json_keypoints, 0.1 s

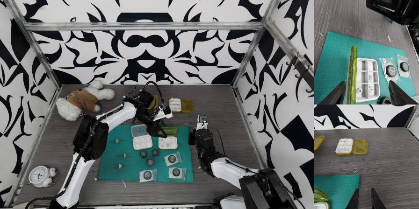R 353 -249 112, 89 -6 -44, -7 -100 0, 16. L 357 -91 80, -29 -74 -60, -91 3 41, 65. Camera -109 -33 892, 62 -3 -79, -2 -100 2
{"right": {"points": [245.3, -241.7, 165.6, 353.8, -231.4, 112.3, 351.2, -267.4, 112.3]}, "left": {"points": [392.0, -2.3, 152.9, 318.6, -90.3, 97.6, 396.2, -92.4, 63.2]}}

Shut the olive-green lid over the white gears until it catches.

{"right": {"points": [243.6, -243.5, 165.6, 351.9, -232.5, 111.9, 349.5, -268.5, 111.9]}, "left": {"points": [364.6, -6.0, 168.7, 292.5, -94.5, 112.6, 370.9, -97.9, 81.0]}}
